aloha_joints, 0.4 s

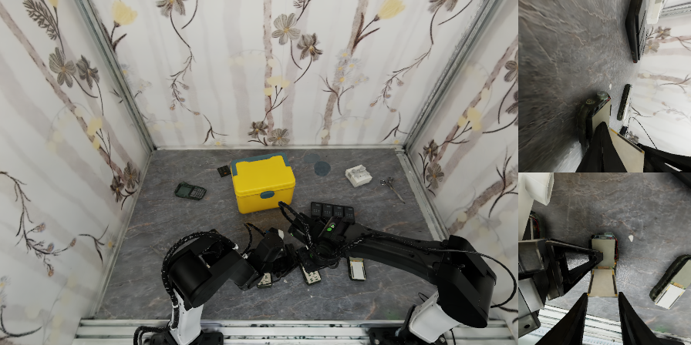R joints 51 95 65 -53 4 34, 205 -65 84, 13 4 -99, 29 -96 0, 40. L joints -46 110 33 43 19 -77, 241 -41 26, 27 -80 -53, 16 -50 85, 0. Camera -100 94 904, 63 0 -78, -2 -100 -2
[-0.810, 1.917, 0.584, 0.744, 0.337, -1.350, 0.00, 0.893, 1.660, 1.142, -0.927, 0.076, 0.595, 0.42]

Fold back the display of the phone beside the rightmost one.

[-0.809, 1.921, 0.585, 0.703, 0.337, -1.349, 0.00, 0.878, 1.698, 1.158, -0.889, 0.092, 0.576, 0.40]
